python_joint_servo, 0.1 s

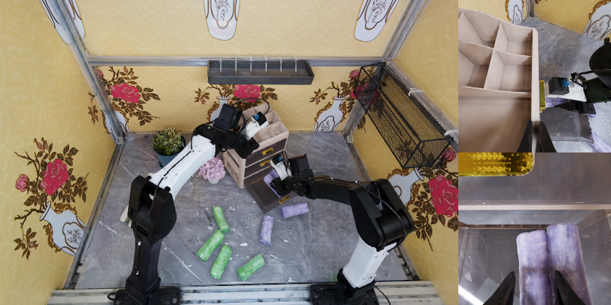R joints 18 102 53 -1 -10 -9, 406 -150 59, 55 34 -76, 50 -86 -2, 40. L joints -33 117 113 -39 22 19, 432 -48 259, 38 -68 -63, -88 -48 0, 8. Camera -140 63 885, 65 -2 -76, -2 -100 1
right.servo_j([0.310, 1.786, 0.922, -0.015, -0.167, -0.150])
right.gripper.move(0.040)
left.servo_j([-0.568, 2.036, 1.964, -0.674, 0.382, 0.323])
left.gripper.move(0.008)

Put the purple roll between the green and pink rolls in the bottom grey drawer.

right.servo_j([0.305, 1.747, 0.928, -0.066, -0.168, -0.154])
right.gripper.move(0.041)
left.servo_j([-0.569, 2.046, 1.965, -0.653, 0.348, 0.292])
left.gripper.move(0.000)
